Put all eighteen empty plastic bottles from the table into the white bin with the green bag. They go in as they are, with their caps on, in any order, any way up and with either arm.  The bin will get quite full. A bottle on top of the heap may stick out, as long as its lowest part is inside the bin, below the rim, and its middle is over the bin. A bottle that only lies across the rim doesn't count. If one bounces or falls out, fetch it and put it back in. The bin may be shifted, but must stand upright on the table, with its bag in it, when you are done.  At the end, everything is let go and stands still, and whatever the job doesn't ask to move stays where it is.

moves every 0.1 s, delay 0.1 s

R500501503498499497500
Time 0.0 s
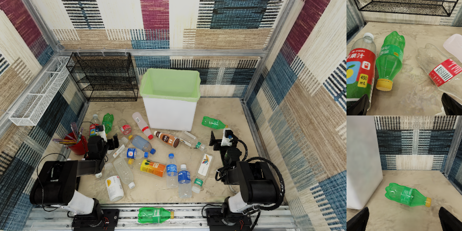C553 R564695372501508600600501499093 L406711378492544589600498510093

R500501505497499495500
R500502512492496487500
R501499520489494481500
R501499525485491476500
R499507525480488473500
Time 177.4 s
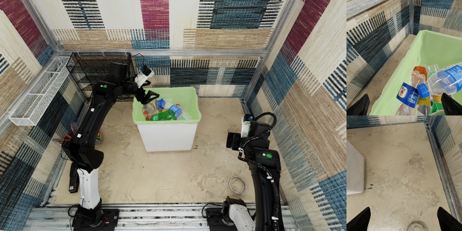C553 R573666345511573568599499486089 L470640401573548549555501417092

L419496490477466492500
L424513487473466494500
L426525485470466496500
L428535484469467500500
L429541483470467503500
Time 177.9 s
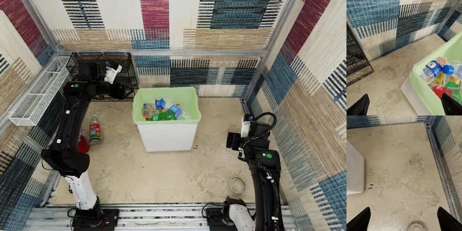C553 R573666345511573568599499486089 L438643402552560561584478450092

L431548485471468508500
L433557488470469511500
L434565490470471514500
L433568489469472516500
L432568487470473519500
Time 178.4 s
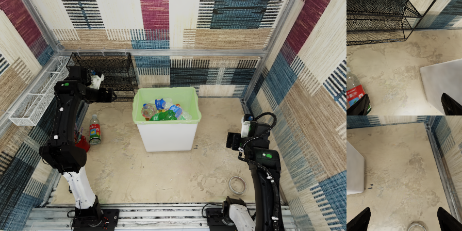C553 R573666345511573568599499486089 L412663401523583551597480490092

L432564486471474520500
L434564484472476521500
L434564483473478522500
L444560482476482520500
L453554483479485517500
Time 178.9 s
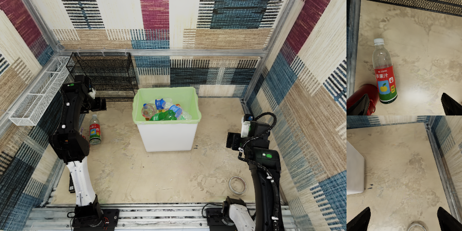C553 R573666345511573568599499486089 L389690401492597525598503519092

L469538485485490513500
L480528486489493509500
L488516487493496506500
L492509488494497504500
L493503489495497504500
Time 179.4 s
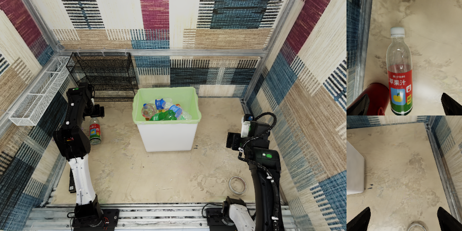C553 R573666345511573568599499486089 L382701400482597514596514524092

L494500489496497504500
L494500489496497503500
L495500489496497503500
L496500489496498502500
L498500490496499502500
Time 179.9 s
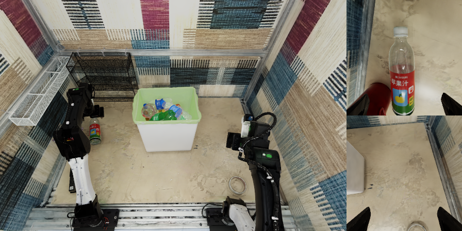C553 R573666345511573568599499486089 L381701400480597513595516526092

L499499492
L500498496
L501497498
L501496500
L501496500
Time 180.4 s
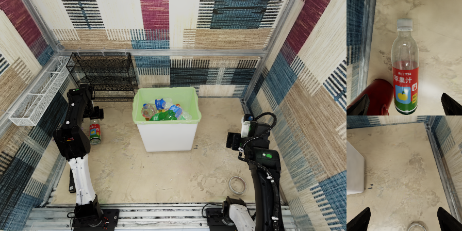C553 R573666345511573568599499486089 L380702398479597509595518526092

L501496501
L501496501
L501496501
L501496501
L501497501
L501496501
L501497501
L501498500
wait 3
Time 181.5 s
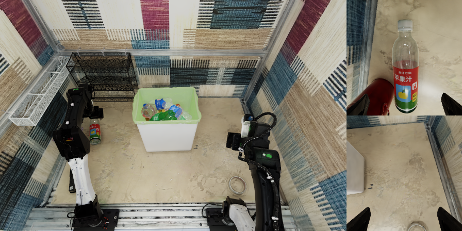C553 R573666345511573568599499486089 L380700398478597510595518526092

L501502501
L501502500
L499511502
L497519503500499499500
L492535507
L488545512
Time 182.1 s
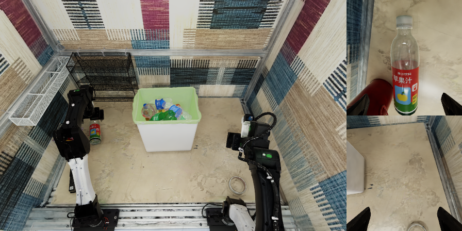C553 R573666345511573568599499486089 L380706397479597508595519525092

L485550514503498499500
L483552516504499500500
L486546515503500500500
L489543513
L493536510500500499492
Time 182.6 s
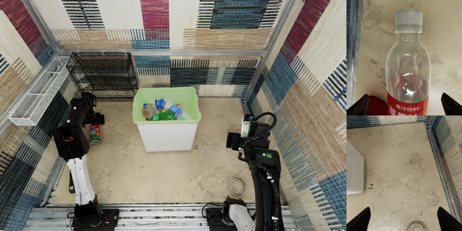C553 R573666345511573568599499486089 L376719399478597511594518528092

L495531507499500499492
L496527503498500499472
L496527501498500498476
L497524499497500498460
L497521498497500498468
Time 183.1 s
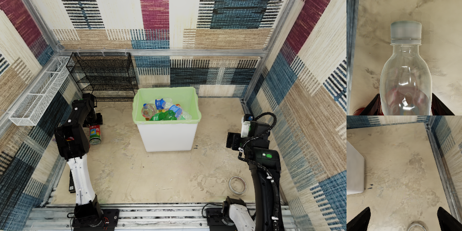C553 R573666345511573568599499486089 L376721402478597513594517528052

L500512498496500499478
L502504498496500499478
L510482500497502499478
L519460503499505500490
L530443506502512503490
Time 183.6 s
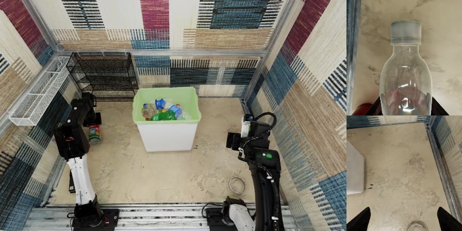C553 R573666345511573568599499486089 L376715402479597513595517528052

L542434504504518505490
L549427502507524508490
L548419503510526510490
L545416504514526512490
L542418506516526512490
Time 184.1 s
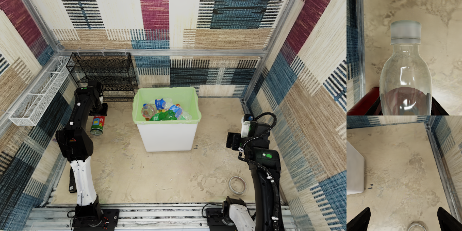C553 R573666345511573568599499486089 L397688404478593530597522502052

L543424503516525513490
L545426505517525512490
L548426504519524512490
L549425503521524511490
L551425501524523509490
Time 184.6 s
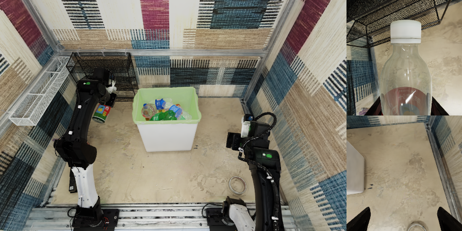C553 R573666345511573568599499486089 L418660403482582555590535476052

L552423503527522506490
L556423504529521502490
L560425505529521500490
L566430506529521495490
L571431505529522492490
